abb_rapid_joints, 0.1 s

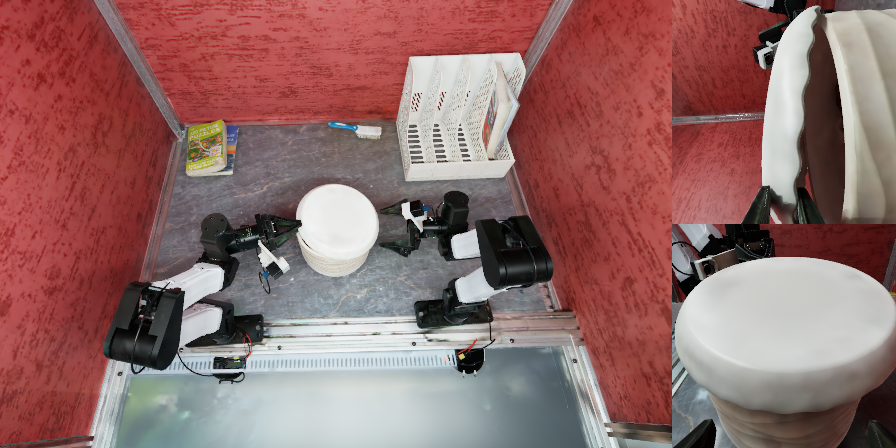R joints 2 83 11 54 -81 -18, 207 -135 137, 12 99 -7, 99 -12 0, 89. L joints -16 66 10 56 62 93, 200 90 200, 20 -98 0, 5 2 -100, 14. Camera -198 18 957, 46 -3 -89, -8 -100 -1
T_ROB_R: MoveAbsJ [2.0,83.4,10.7,53.8,-81.1,-18.2], vmax, fine, tool0;
T_ROB_R: g_MoveTo 88.6;
T_ROB_L: MoveAbsJ [-15.5,65.9,10.3,55.9,62.3,92.8], vmax, fine, tool0;
T_ROB_L: g_MoveTo 13.9;

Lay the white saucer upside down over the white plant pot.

T_ROB_R: MoveAbsJ [2.0,83.4,10.7,53.6,-81.2,-18.2], vmax, fine, tool0;
T_ROB_L: MoveAbsJ [-15.3,65.9,10.2,52.7,61.5,93.2], vmax, fine, tool0;
T_ROB_L: g_MoveTo 10.4;
